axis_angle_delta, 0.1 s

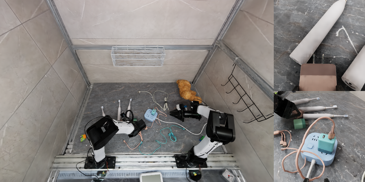R 303 -210 124, 20 94 -27, 98 -21 0, 17. L 275 161 27, 65 45 -61, 57 -82 1, 40. Camera -121 67 886, 65 -1 -76, -1 -100 1

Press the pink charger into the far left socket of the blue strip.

right gripper: 1.7
left position: 0.0 -0.1 0.3; rotation: -0.66 0.75 -0.07 0.2; gripper: 0.0
